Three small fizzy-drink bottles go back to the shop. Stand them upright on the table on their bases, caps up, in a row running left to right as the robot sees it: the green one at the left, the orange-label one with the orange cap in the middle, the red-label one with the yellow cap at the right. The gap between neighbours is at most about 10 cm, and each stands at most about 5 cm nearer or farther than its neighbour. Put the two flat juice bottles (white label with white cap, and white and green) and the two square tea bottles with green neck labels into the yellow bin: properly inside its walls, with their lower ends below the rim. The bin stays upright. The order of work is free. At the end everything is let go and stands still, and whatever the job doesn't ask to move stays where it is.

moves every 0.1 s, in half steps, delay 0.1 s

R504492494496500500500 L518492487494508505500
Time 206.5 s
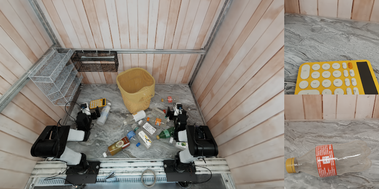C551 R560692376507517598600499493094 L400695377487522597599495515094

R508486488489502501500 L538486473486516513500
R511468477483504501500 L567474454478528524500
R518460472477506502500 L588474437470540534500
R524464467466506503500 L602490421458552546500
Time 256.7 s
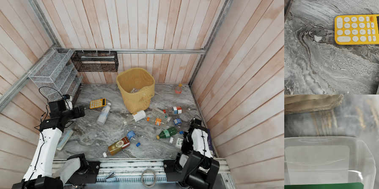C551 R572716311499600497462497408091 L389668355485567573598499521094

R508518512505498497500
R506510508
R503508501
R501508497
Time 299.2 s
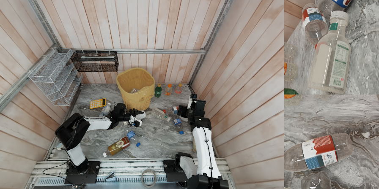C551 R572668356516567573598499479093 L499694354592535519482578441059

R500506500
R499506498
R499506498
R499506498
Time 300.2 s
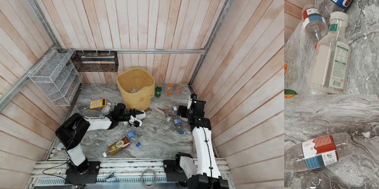C551 R572668356516567573598500479093 L500694354592535519482578441059

L610520509491496533500
L629538513488490545500
L634560517488486554500
L624580520488482561500
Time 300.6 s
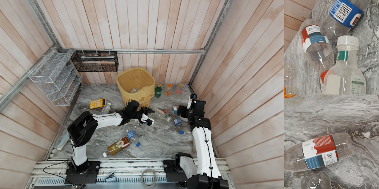C551 R572668356516567573598500479093 L522691355589543516473577442059

L597600523489480556500
L575606525490480551500
L544606524492482539500
L527596525492484530500
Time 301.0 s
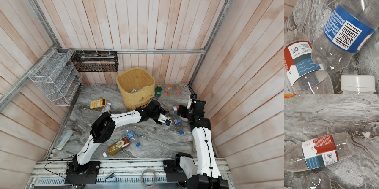C551 R572668356516567573598500479094 L546700357579559518461571441059

L515580522494486520500
L516564521495490513500
L516548515495492509500
L517538512496492506500
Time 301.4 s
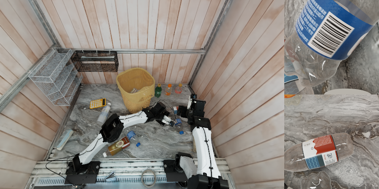C551 R572668356516567573598500479094 L551711361573565520457567439059

L505528506496492506500
L497520503496494506500
L491514504496494506500
L492512506496494506500
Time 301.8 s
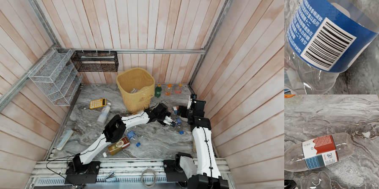C551 R572668356516567573598500479094 L554714361573566520457566438059

L492514506496494506500
L491516504496494506500
L490516502496494506500
L492512502497496503500
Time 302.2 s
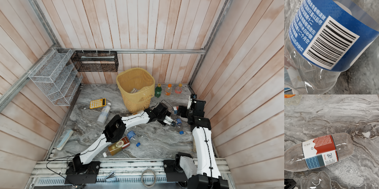C551 R572668356516567573598500479094 L554714361572567521458565437059

L495508503498498501495
L496504502498500501495
L496504502498500501490
L497504499500500500490
